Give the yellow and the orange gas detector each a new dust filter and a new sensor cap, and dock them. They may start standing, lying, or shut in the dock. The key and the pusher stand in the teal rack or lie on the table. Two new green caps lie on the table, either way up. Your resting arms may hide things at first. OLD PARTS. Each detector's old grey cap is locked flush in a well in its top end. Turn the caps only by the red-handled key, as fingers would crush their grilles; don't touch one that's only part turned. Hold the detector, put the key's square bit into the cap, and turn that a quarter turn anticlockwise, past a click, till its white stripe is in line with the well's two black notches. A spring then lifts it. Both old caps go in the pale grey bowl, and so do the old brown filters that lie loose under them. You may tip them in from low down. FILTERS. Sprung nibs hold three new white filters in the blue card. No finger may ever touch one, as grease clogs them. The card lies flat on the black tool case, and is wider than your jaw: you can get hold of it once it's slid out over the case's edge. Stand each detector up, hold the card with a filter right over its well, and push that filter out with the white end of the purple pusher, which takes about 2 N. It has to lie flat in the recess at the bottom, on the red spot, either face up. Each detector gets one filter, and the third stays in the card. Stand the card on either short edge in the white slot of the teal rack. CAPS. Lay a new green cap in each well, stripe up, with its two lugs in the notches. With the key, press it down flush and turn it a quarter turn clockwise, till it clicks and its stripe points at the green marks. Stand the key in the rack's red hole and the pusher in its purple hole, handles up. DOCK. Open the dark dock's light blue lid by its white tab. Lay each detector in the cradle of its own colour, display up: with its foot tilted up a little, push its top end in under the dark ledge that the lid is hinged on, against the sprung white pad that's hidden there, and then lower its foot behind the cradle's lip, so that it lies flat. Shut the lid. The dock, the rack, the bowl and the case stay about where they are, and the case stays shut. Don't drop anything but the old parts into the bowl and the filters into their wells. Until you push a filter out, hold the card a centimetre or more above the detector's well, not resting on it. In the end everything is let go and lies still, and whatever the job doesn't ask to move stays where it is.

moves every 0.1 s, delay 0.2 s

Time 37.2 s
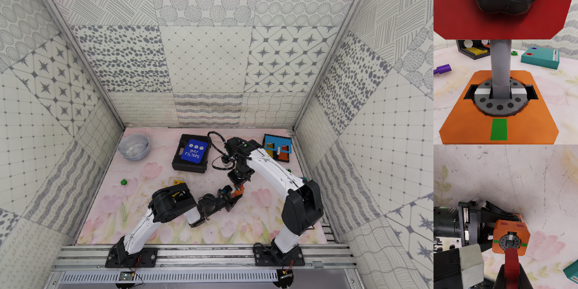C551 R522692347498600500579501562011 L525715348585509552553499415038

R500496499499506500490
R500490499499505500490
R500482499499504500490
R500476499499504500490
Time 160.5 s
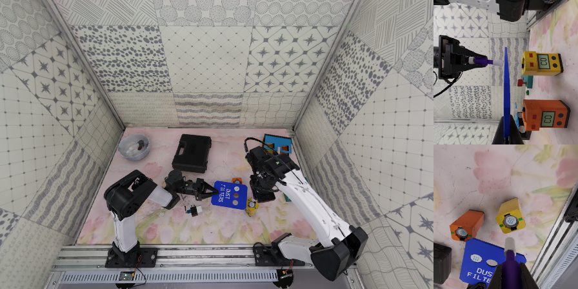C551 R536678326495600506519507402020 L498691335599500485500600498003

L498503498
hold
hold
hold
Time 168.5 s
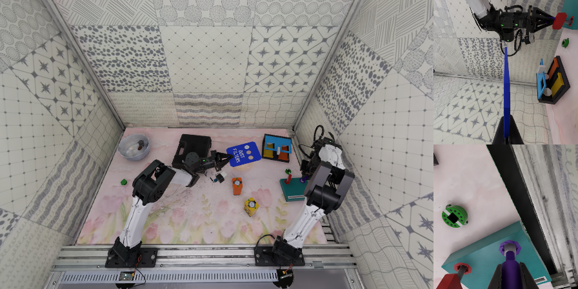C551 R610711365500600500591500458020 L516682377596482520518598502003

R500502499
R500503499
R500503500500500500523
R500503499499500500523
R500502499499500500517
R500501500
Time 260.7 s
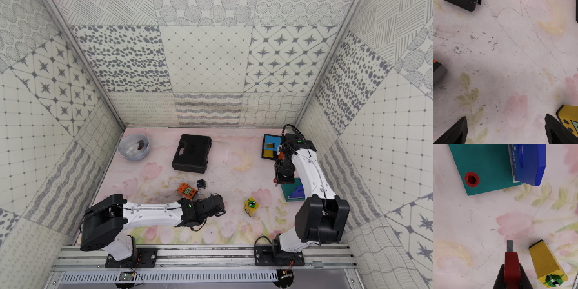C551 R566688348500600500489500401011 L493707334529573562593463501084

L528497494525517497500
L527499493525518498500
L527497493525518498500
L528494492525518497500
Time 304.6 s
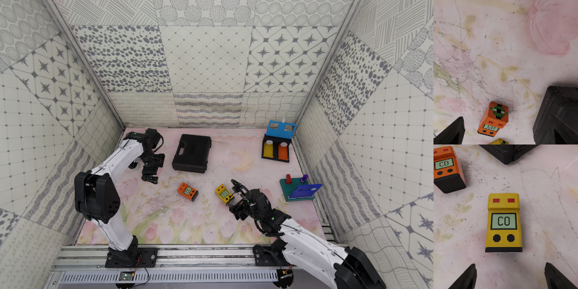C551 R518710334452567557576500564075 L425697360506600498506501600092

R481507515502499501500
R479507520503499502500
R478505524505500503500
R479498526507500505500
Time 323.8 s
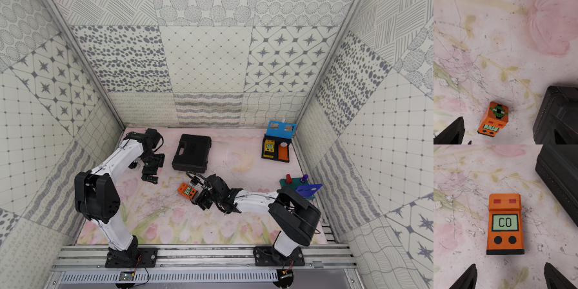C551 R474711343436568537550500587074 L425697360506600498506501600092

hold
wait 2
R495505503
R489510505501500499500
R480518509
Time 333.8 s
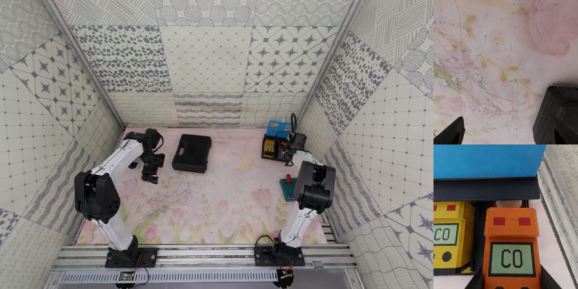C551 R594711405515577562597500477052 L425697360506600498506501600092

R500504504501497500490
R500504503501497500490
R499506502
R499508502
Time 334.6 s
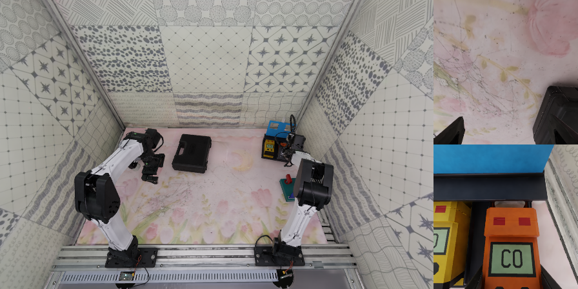C551 R595714407514577562598500478052 L425697360506600498506501600092

R499502498
R499503498
R498503498
R499503498
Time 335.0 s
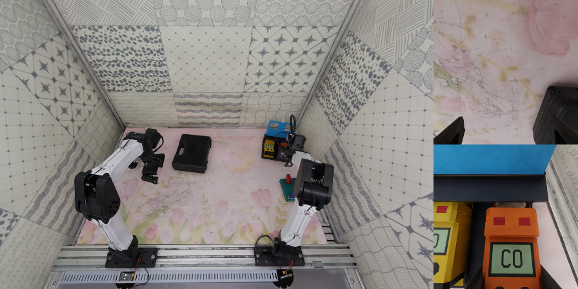C551 R595714407513577563598499480052 L425697360506600498506501600092

R499503498
R499503498
R499503498
R499503498
R499503498
R500502498
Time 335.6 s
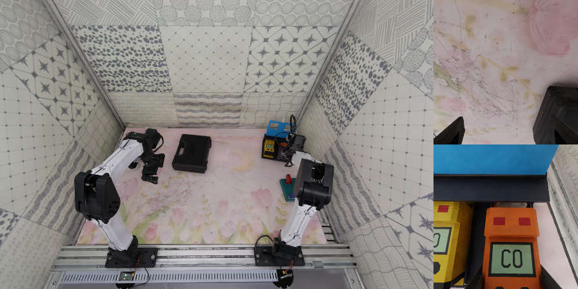C551 R594714407513577563598499480052 L425697360506600498506501600092

R500501499
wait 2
R500501500
R500501500
R502502503
R502502507
R503502510
R503500513
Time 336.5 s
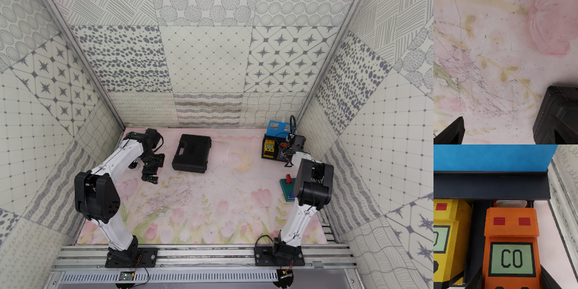C551 R594715407513577563598499480052 L425697360506600498506501600092

R502500511
R501500509
R501500508
R501500509
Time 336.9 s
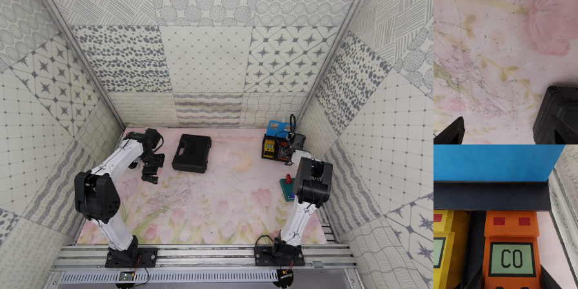C551 R595715410513576563598499480052 L425697360506600498506501600092

R501500507
R500500505
R500500505
R500500504
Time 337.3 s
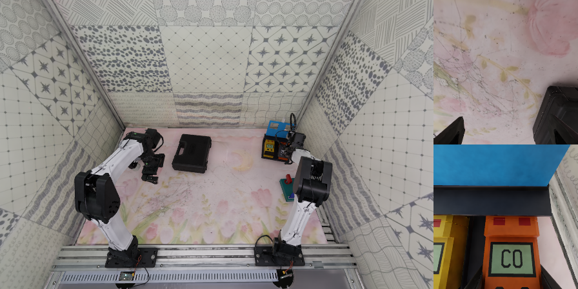C551 R596715411513577563598500480052 L425697360506600498506501600092

R500502504504500499490
R500505502509500498490
R500507501513500497490
R499507499514500497490
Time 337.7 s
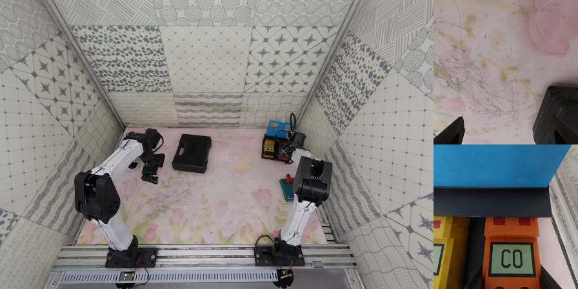C551 R596715411513576563598499480052 L425697360506600498506501600092

R499505498510500498490
R499503498505500499490
R499501497
R499502497
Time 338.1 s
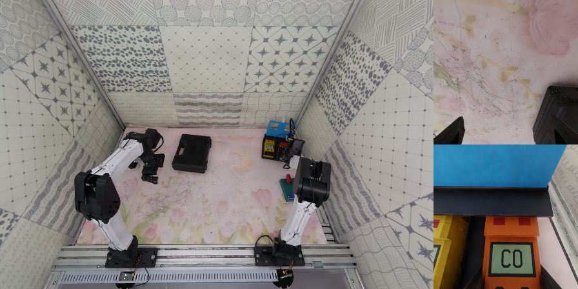C551 R596717412515567572598499480052 L425697360506600498506501600092

R499502497
R499502497
R499502497
R499502497
R499501497
R499502497
R499502497
R499501497
R499502497
R499502497
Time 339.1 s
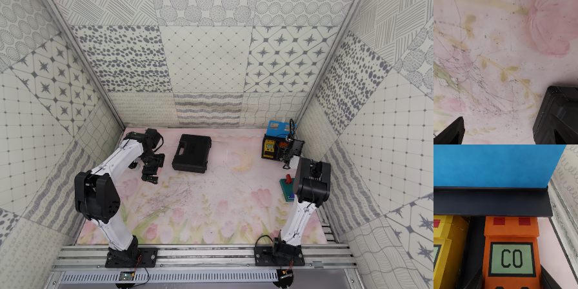C551 R596717412515567573598499480052 L425697360506600498506501600092

R499502497
R499502497500500501514
R499502497500500501514
R499502497500500500512
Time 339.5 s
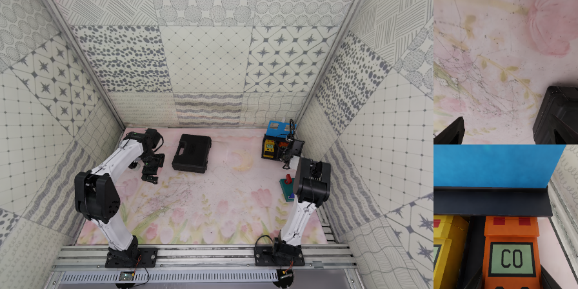C551 R596717412515567573598499480053 L425697360506600498506501600092

R499502497
R499501497
hold
hold
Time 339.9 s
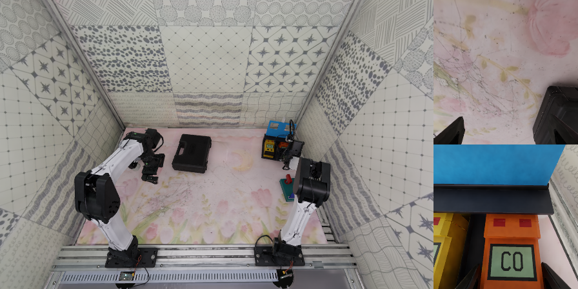C551 R596717412515566573598499481065 L425697360506600498506501600092

hold
R499494493
R497489487
R495477478
R495462474
R495442489504500500496
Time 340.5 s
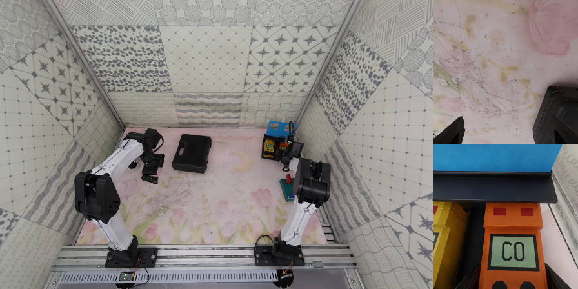C551 R595719409515568572598499481065 L425697360506600498506501600092

R496432505504500499500
R496433525504500500490
R495435537504500500492
R493439541503500500488
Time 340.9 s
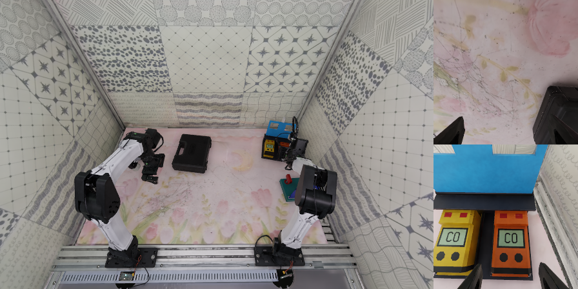C551 R594703406516565574598499480060 L425697360506600498506501600092

R491449541501500500492
R492462539498501500488
R494467537497502501492
R496481527496502501491
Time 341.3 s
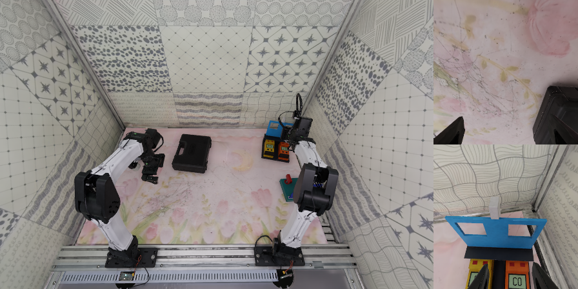C551 R592678422514556582598500483046 L425697360506600498506501600092

R497493517496502500495
R498506508495502500500
R499510507495502500500
R499506509497502500500
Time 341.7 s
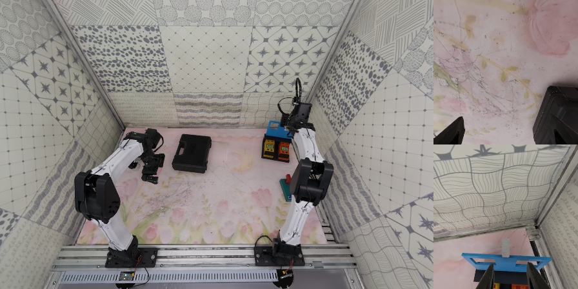C551 R590668432514554583599501483036 L425697360506600498506501600092

R499501510
R499497510
R499497510
R500500507
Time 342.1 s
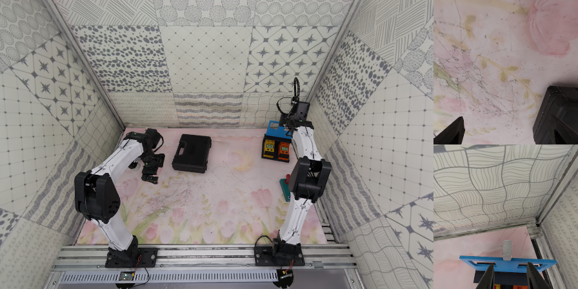C551 R590670434514557581598501482036 L425697360506600498506501600092

R500503504
R500504502
R500503502
R500502503
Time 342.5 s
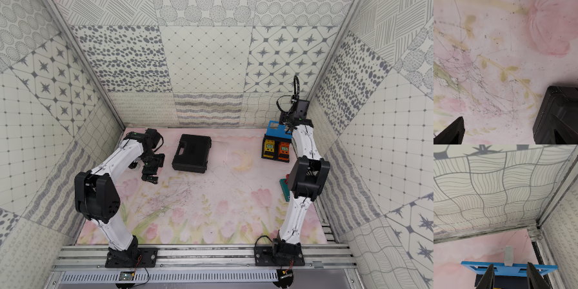C551 R590669435514556581598501482036 L425697360506600498506501600092

R500502503
R500502503
R500502501
hold
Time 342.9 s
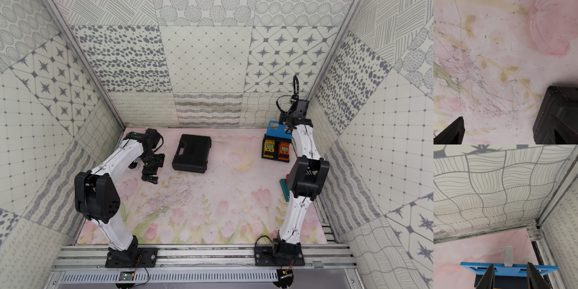C551 R590669436515557581598500482036 L425697360506600498506501600092

hold
hold
hold
R500507506
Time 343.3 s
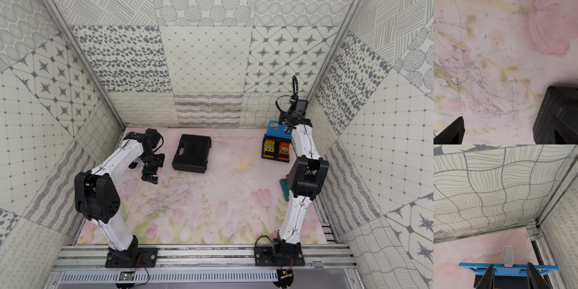C551 R590670436516557580598500481036 L425697360506600498506501600092

R501514512
R502519515501500499495
R502521516501500499495
R502517515502500499495
R503512515503500499495
R502503512504500499495
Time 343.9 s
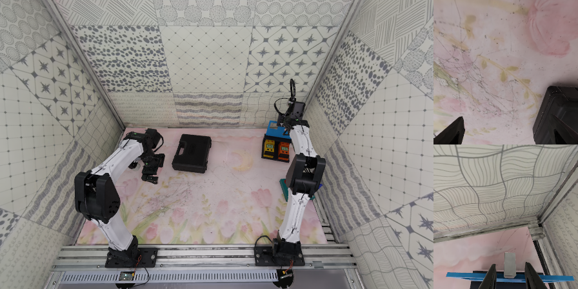C551 R590678439516559579598500481031 L425697360506600498506501600092

R502499508503500499500
R501498504502500499495
R501498503502500500495
R500498503502500500495
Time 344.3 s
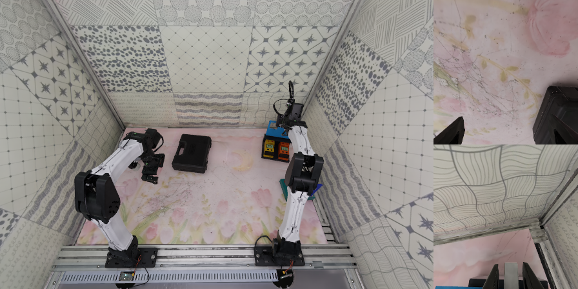C551 R591680442516558580598500481026 L425697360506600498506501600092

R500498503502500500495
R500498502502500500495
R500499502501500500495
R500500501501500500495
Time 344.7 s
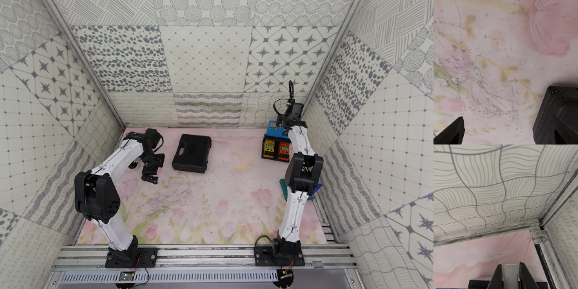C551 R591679442516558580598500480019 L425697360506600498506501600092

R500501500500500500495
R500501500500500500495
R500502499499500500495
R500502499499500500495
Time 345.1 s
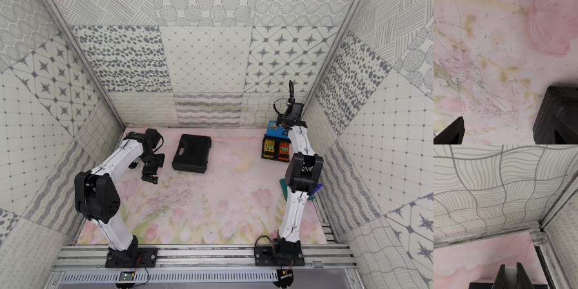C551 R591679443516557581598500480013 L425697360506600498506501600092

R500502499499500500495
R500502499499500500509
R500502499
R500502499
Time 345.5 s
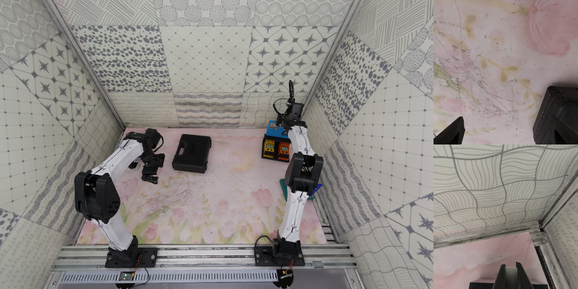C551 R591679443516557581598500480012 L425697360506600498506501600092

R500502499
R500502499
R500502499
hold
R499501495
R498500490
R497499482
R495497473
R493498466
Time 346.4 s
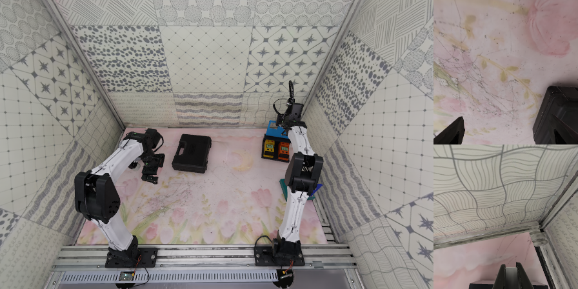C551 R591679443517555582598500480012 L425697360506600498506501600092

R493498464496500500500
R493500465496500501500
R494501466496500501500
R494502466496499501500
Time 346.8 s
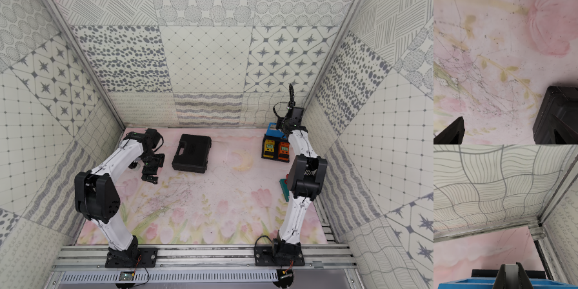C551 R589679435517555582598500480012 L425697360506600498506501600092

R493503466496499501500
R494505466496500501500
R494506467496500501500
R494508467495500501500
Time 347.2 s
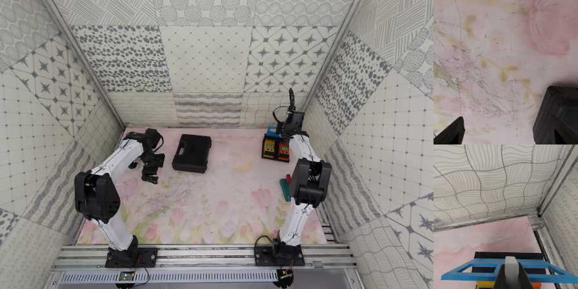C551 R588680427516557581598500480012 L425697360506600498506501600092

R494509469495500501500
R495511470496500500500
R495513471496500500500
R496514472497500500500
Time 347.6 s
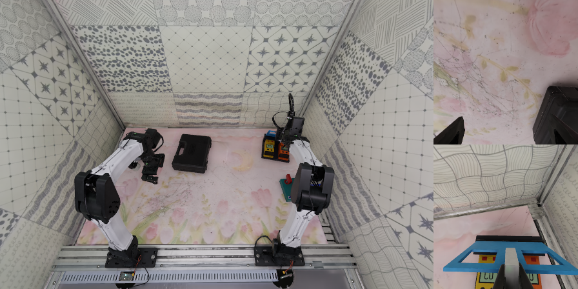C551 R586683419516560578598500480012 L425697360506600498506501600092

R496515474497500500500
R496516476497500500500
R497517478497500500500
R497518480
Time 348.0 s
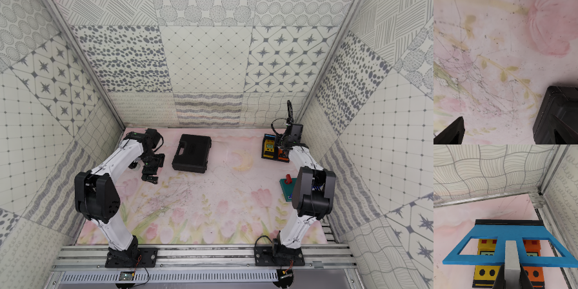C551 R585689412515563576598500480012 L425697360506600498506501600092

R498519481498500500500
R498518484498500500500
R499513488
R500509492
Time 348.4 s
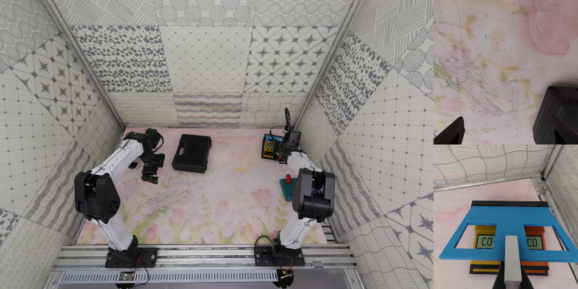C551 R584697407515567573598500481012 L425697360506600498506501600092

R501509493501500500500
R501510495
R501512495499500500500
R500514495
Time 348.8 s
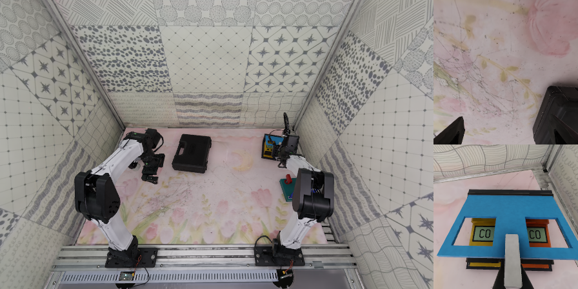C551 R583701405515567573598500481012 L425697360506600498506501600092

R500516495
R500517495
R501515496
R501511498
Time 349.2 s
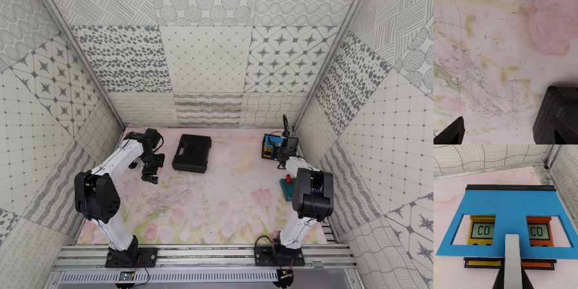C551 R583705404515568572598500481012 L425697360506600498506501600092

R501509498
R501508498
R502505499
R502502499
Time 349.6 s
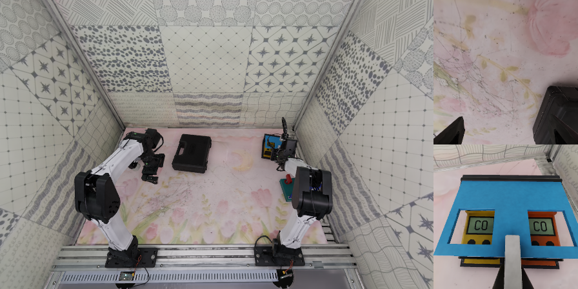C551 R583708403514568572598500481012 L425697360506600498506501600092

R502501499
hold
hold
hold
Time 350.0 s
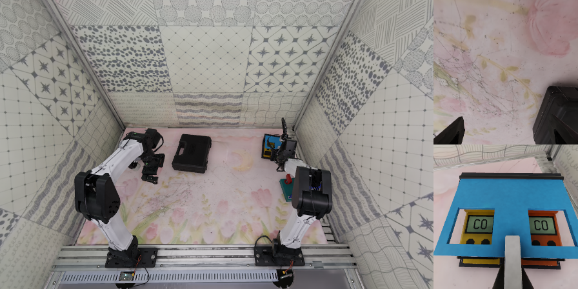C551 R583709403514568572598500481012 L425697360506600498506501600092

hold
hold
hold
hold
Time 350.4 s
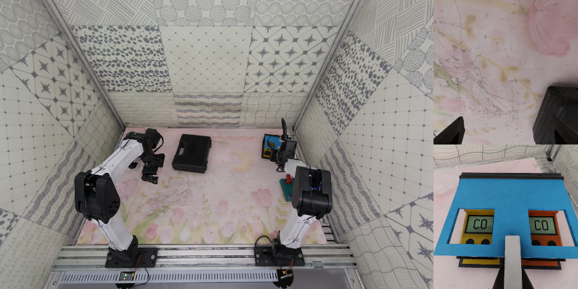C551 R583709403514568572598500481012 L425697360506600498506501600092

R499500499500500500490
hold
hold
hold
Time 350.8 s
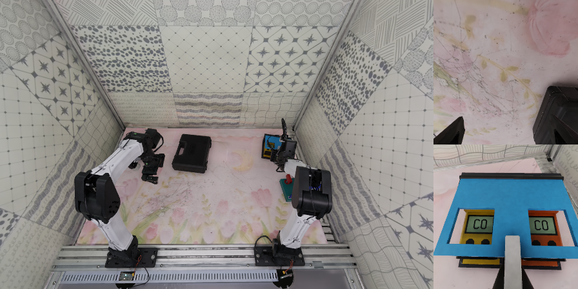C551 R583709403515567572598500481012 L425697360506600498506501600092

hold
R500503499
R500506499
R500508499
R500510499
R500512499
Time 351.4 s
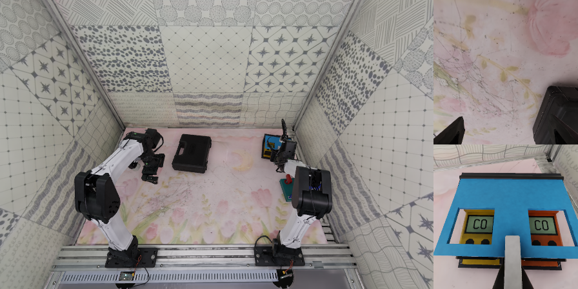C551 R583709403515567573598500481012 L425697360506600498506501600092

R500515499
R500514499
R500513499
R500513499497500501490
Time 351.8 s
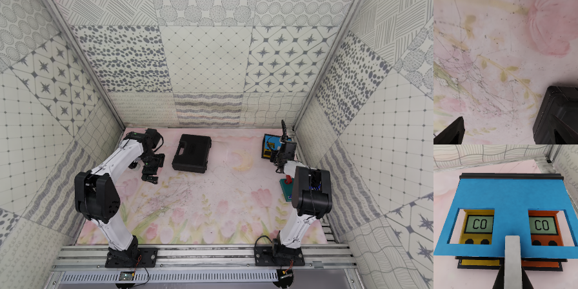C551 R583710403515566574598500481012 L425697360506600498506501600092

R500513499497500501490
R500513499497500501490
R499513499497500501490
R499512499497500501490
R499512499497500500490
R500512499497500500490
R500512499497500500490
R501512499497500501490
R501512499497500501490
R500512499
R499512499497500500490
R499514500498500500490
R500516500499500500490
R501517500501500500490
R501517500
